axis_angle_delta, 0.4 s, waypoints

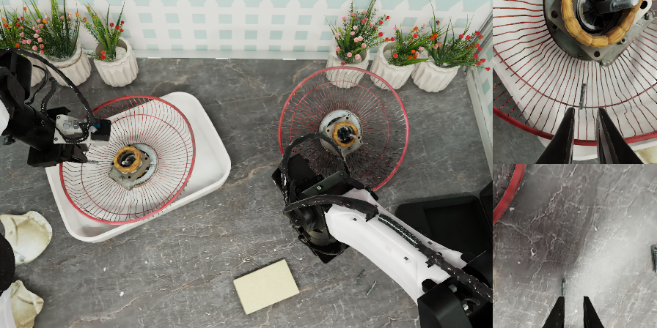R 306 -162 42, 7 -17 -98, -84 -55 3, 18. L 461 289 105, 6 -36 -93, -100 2 -8, 18. Camera 72 1 867, 43 -3 -90, -2 -100 2

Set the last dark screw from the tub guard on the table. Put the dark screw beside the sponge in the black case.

right position: 0.8 0.8 -3.0; rotation: 0.50 -0.43 0.75 1.9; gripper: 1.8
left position: 0.4 0.2 -3.2; rotation: 0.61 -0.30 -0.74 2.8; gripper: 1.8
